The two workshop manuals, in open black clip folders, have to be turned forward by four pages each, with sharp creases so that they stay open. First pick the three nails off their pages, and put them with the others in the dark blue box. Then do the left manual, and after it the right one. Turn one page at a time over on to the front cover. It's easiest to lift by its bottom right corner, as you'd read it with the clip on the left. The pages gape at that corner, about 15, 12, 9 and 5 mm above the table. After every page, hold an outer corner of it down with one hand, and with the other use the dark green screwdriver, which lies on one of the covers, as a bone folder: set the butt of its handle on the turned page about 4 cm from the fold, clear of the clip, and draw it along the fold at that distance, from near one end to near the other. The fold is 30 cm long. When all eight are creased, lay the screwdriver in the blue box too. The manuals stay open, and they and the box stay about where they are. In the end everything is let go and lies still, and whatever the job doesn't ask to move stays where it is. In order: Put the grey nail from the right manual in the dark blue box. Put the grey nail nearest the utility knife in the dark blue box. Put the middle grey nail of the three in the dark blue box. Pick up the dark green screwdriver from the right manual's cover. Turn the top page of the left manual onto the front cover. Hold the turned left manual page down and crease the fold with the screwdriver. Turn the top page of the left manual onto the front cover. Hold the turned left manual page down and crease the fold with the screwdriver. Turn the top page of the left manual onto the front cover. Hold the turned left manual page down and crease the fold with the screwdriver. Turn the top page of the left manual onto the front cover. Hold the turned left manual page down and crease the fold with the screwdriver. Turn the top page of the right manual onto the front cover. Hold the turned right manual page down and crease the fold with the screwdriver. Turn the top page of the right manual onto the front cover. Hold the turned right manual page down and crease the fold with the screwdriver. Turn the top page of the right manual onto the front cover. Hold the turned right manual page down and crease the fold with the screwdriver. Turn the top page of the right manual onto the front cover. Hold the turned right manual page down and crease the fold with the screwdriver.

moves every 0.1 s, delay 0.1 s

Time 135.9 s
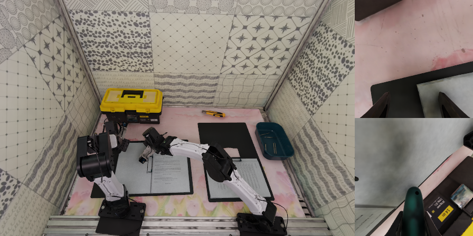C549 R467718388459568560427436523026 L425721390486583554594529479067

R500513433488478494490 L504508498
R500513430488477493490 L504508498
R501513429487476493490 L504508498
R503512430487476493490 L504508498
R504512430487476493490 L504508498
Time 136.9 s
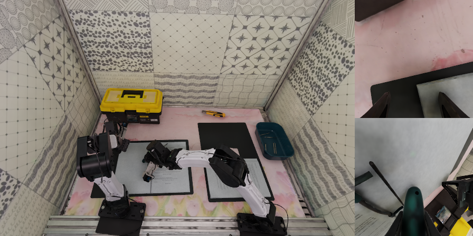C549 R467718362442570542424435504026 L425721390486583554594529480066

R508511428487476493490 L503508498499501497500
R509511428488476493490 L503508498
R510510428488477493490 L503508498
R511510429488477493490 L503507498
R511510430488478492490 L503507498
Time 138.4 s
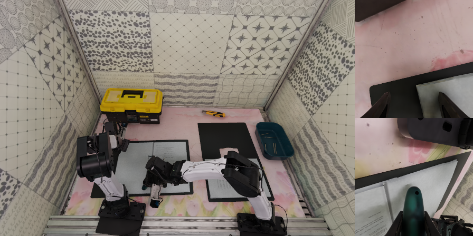C549 R470712329440579514420442488026 L425721390487583555594528480066

R523453523502506503490 L503507497
R534464532502509502490 L503507498
R529473525502508501490 L503507498
R530477525502508501490 L503494497
R530476526502509502490 L503481497
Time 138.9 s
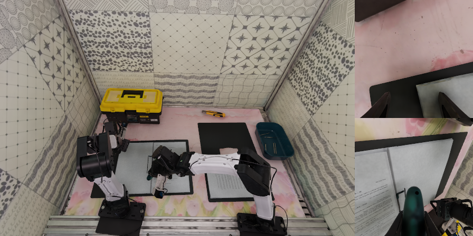C549 R478706338442579520419441494026 L425721390487583555594528480066

R536475531502511502490 L503469497499501499500
R529472529503509503490 L502467499
R528471530504510504490 L503460503504501502500
R529473529504510504490 L505459503506502503500
R534474532504511503490 L507456501506502503500
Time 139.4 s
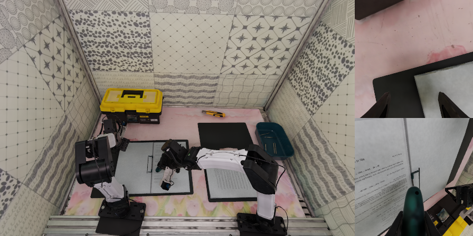C549 R489706348446580527418443503026 L427715386489585551594525478066

R527473528504509504490 L505461503506502503500
R527471530504509504490 L513468499506505505500
R528472529504509504490 L521475492505508507500
R533473533505511504490 L530479485505510509500
R528474527505509504490 L523484486504508508500
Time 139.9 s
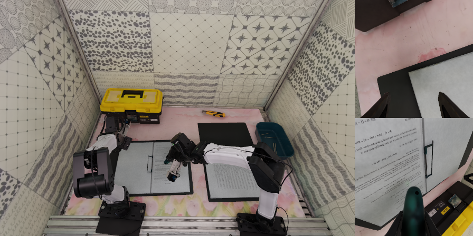C549 R500705359451580535418444514026 L435707383492583556591529470066

R528474527505509504490 L521487486504507509500
R528473528505509504490 L522487485505508510500
R533473533505511503490 L529486482505510511500
R527473528505509503490 L520485487505507509500
R527474527505509503490 L518485488505506509504
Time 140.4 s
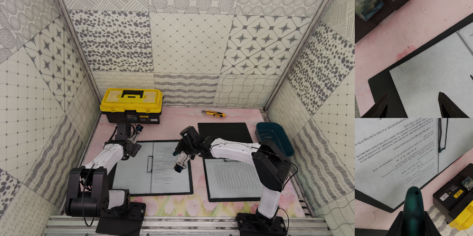C549 R511704371457579543420444524026 L448705375494581558582537457066

R529474527505509503490 L520487485505506509500
R533473532506510503490 L527488480505508510500
R528473527505508503490 L519488486505505507500
R528472527506508503490 L516488486506503508500
R528472527506509503490 L518489484506503508500
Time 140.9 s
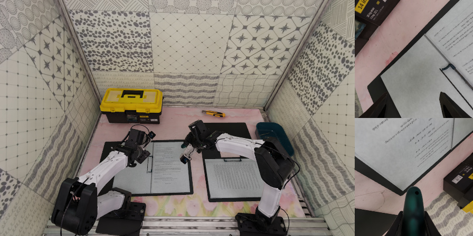C549 R521704381463579549423445532026 L458704369495579560572545447070

R532471533507510503490 L526488480506505509500
R526471528507508503490 L517488486506502507500
R526471530507509503490 L513488487507500508506
R525471532507509502490 L515487486509500508506
R529470537507510502490 L523486482510502509500
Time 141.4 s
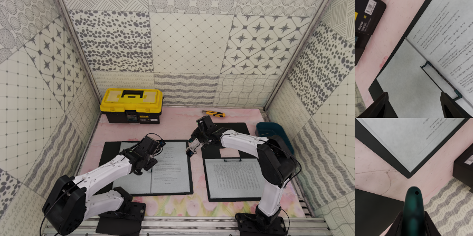C549 R531703390470578554428444540026 L470704359496578563559553439075

R525473533507509502490 L516487488509500507500
R516480520505505501490 L515486489509499507500
R506483508504502501490 L519482489511499506500
R502482505503500501490 L529480484512502506500
R501481505504500501490 L520480492511500503500
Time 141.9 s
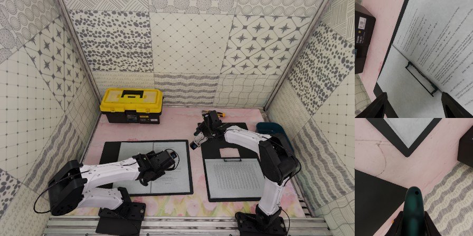C549 R538701397474577559431443544026 L482705349494575566544561434075

R501481505504500501490 L518480492511499503507
R501481505504500501490 L521480490511500504507
R501482504503500501490 L532481483511504506500
R501485502 L523483490510501503500
R501488500 L520483491510501503500
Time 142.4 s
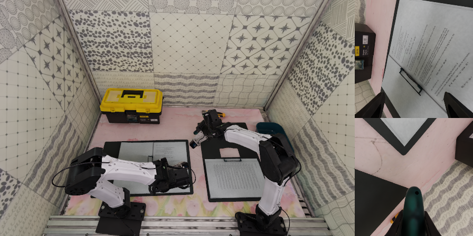C549 R537699398473575560432441543026 L493704341493571571532569435082

R502491499 L523484489510502504500
R501493499 L533485483510505506500
R501495500 L525485489509504503500
L523487490508502502500
L524488489507502503500
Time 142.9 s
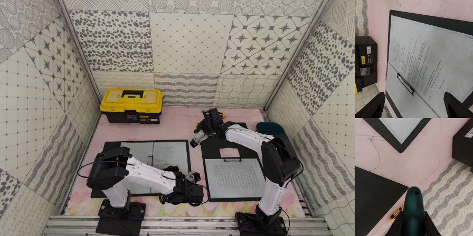C549 R538697398473575561432441543026 L502705334493568573524573436082

L534491483506504505500
L526491488505504503500
L522491489504503502500
L520492490504503503500
L524494488504503504500
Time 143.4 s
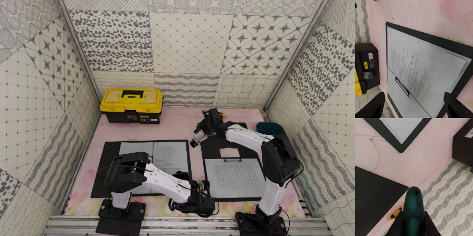C549 R538697398473575561431441543026 L513706328492566575517575436082

L522495488503503504500
L517493491503503503500
L510491495503502502500
L507493499503501501500
L506496502
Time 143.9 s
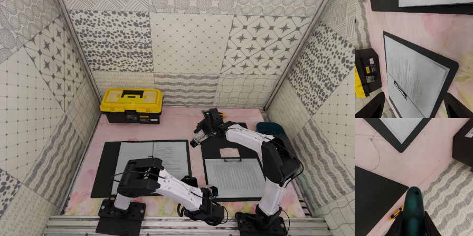C549 R538697398473575561432441543026 L519708324493565575513576436082

L507498504
L509498505
L511497505
L513497506502502499500
L512497506
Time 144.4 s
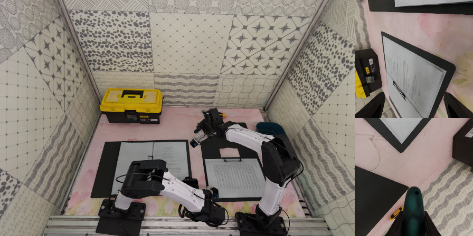C549 R538697398473575561432441543026 L520710324492565575511576436082

L510495506
L508493505
L507492504
L507491504
L505492504
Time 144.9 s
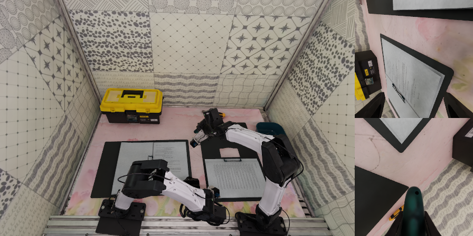C549 R538697398473575561432441543026 L522710324493566575511575435082

L502494504
L499496504503501501500
L499497503
L499498502
L498499501
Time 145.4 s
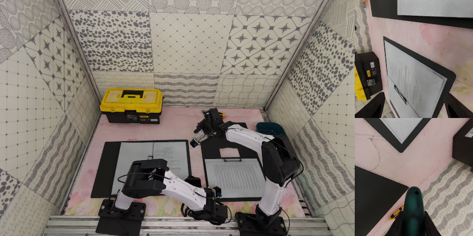C549 R538697398473575561432441543026 L523709325494564577511577437082

hold
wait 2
L499507501
L499513502
L499517503
L499516502
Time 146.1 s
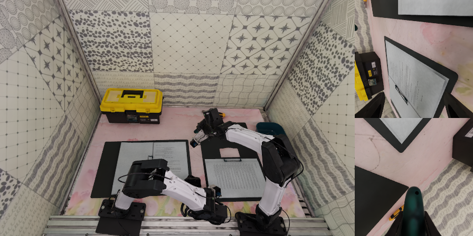C549 R538697398473575561432441543026 L522711326493563577510577437082

L501514502
L502512501
L502513502
L501513502
L501512503
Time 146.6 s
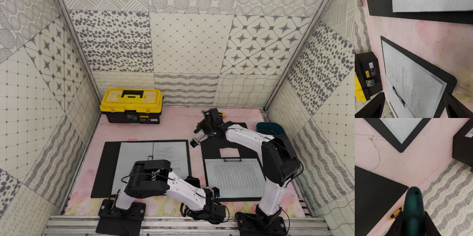C549 R538697398473575561432441543026 L522714327493563577510577437082

L500510505
L501508504
L501506502
L502504500
L501504500
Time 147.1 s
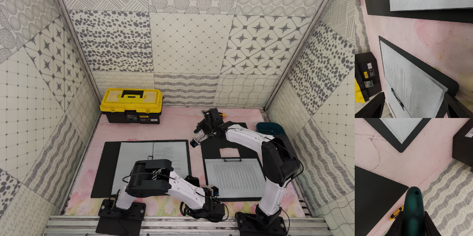C549 R538697398473575561432441543026 L522716328493563577510577437082

L501504499
L500504499
L500503499
L500503499
hold
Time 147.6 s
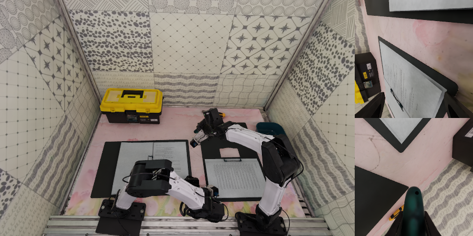C549 R538697398473575561432441543026 L522717328493564577511577437082

hold
hold
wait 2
L499485499
L498470498
L498463498
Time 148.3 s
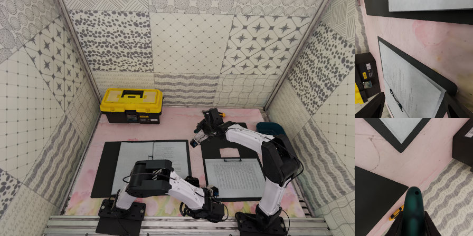C549 R538697398473575561432441543026 L521716328492563577509577437082

L488460504500497496500
L476462509500496493500
L468468512500495493500
L461475516501494493500
L461480519501493492500
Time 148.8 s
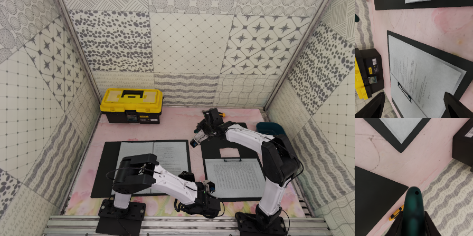C549 R538697398473575561432441543026 L514706331493564577514577437082

L459483520502493491500
L473485515502494491500
L476487516501494490500
L475490519499493489500
L467491524498492488500
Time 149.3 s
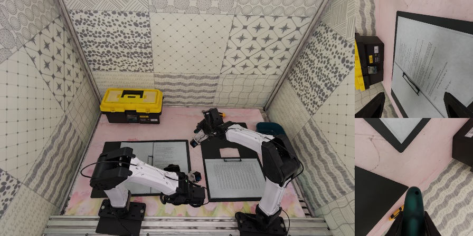C549 R538697398473575561432441543026 L499702338490564577525576440082

L477491518498495489500
L481493517497495489500
L481497519496495489500
L473500524495493487500
L482499518496496488500
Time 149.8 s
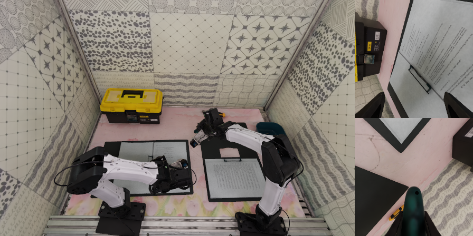C549 R538697398473575561432441543026 L484701347486566574540572443082

L486498517496497488494
L485499520495497488494
L478499525495495486500
L486498519496498487500
L491497519497500486500
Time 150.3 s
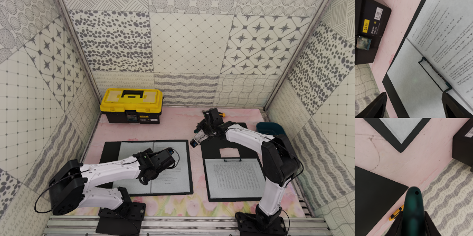C549 R538697398473575561432441543026 L470701356482571568555565447076

L490497522497500486500
L482497527497497484500
L491495522499500486500
L494494523501502486494
L493494525502501486494
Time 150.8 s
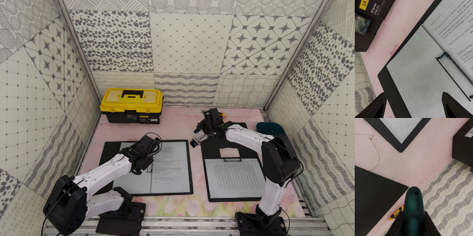C549 R538697398473575561432441543026 L460703363483577562566555449074

L483494531503497485500
L491493527504499487500
L492491529505500488500
L490488533506499487500
L481486539507496487500
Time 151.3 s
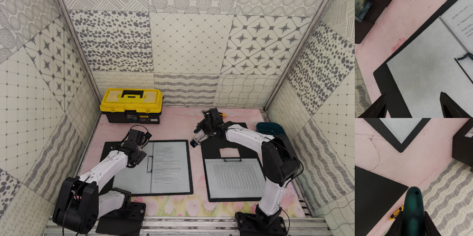C549 R538697398473575561432441543026 L449707369483582555576546455071

L488482537509498488500
R486502498500499500490 L489479539510498489500
R472505497501498500490 L486480541510497489500
R460507495501497500490 L477481545509494488500
R464510494 L484481539510496490500
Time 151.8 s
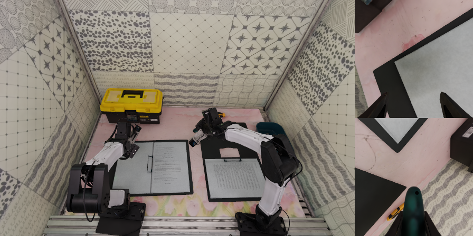C549 R533696398472573562431440540026 L437708377483585551586538465071

R464512493499498499490 L484481538510497490500
R464511495499499499490 L482482539510496490500
R459511495 L474483543509493489500
R469512493 L482482537510495492500
R469514491498499498490 L491490530510498493495
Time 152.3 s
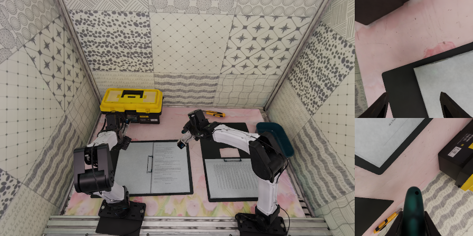C549 R516698397468572561429439535026 L426709387484586548592531476071

R469515491498499498490 L496500525510500494495
R461515492498499498490 L494509525509499494500
R470515491497500498490 L496504522509500495500
R469517489497499497490 L500500519510501496500
R469517489497499496490 L502497516510501497500
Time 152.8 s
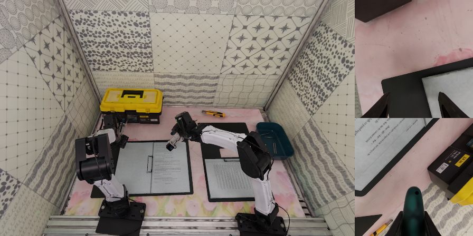C549 R503700395466572560428439532026 L424715390485586548593528478066

R462518491498499496490 L503500515509501497500
R472517489497499497490 L503499514508501497500
R472519487497499496490 L503498513508501497500
R471519488497500496490 L503496513509501497500
R462518491498499497490 L503498512508501497500
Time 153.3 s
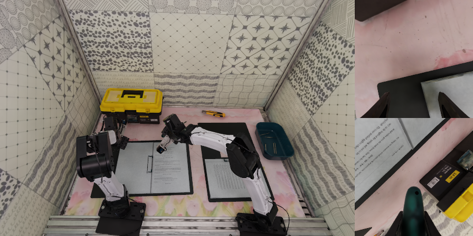C549 R490701395464572560426439529026 L424718390485585550593529478066

R472518489497500497490 L503497512508501496500
R472522486496499495490 L503496512508501496500
R471522487496499495490 L503495512508501497500
R466522490498499495490 L503496511507501497500
R470531487497499495490 L503497510507501497500
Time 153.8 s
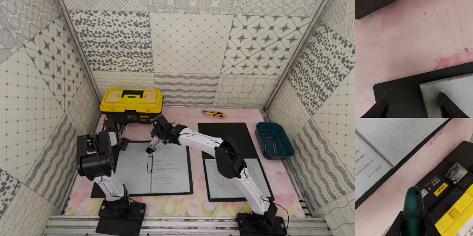C549 R474703394461570560426438526026 L424721390485585550593529479066

R478538486496500494490 L503497510507501497500
R486540489496501494490 L503498509507501497500
R492535492496501495490 L503499509507501497500
R496530493497501496490 L503501509506501497500
R498525492498501497490 L503503508506501497500
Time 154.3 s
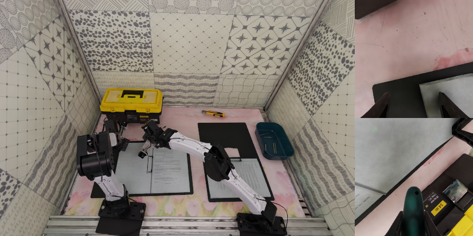C549 R467712392462573558424440525026 L424721390485584551593529479066

R498523492498501497490 L503504508505501497500
R498522492499501498490 L503505508505501497500
R499525491498501497490 L503506506504501497500
R499527491498501498490 L504507505503501497500
R500529490498501497490 L504508503502501497500
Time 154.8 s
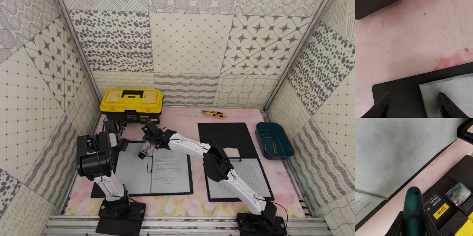C549 R466713393462572558424440525026 L424721390486584552594529479066

R501531489498501497490 L505509502501501497500
R501526490498501497490 L505509503501501497500
R500522491498501497490 L505509503501501497500
R499517492 L505509503502501497500
R500517492 L505509503502501497500
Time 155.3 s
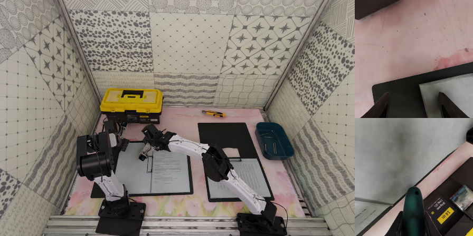C549 R467717392463573558424441526026 L424721390486584552594529479066

R499516492 L505509503501501497500
R499517492 L505509503501501497500
R500516492 L505509503501501497500
R501512494 L504509503501501497500
R501512495 L504509503501501497500
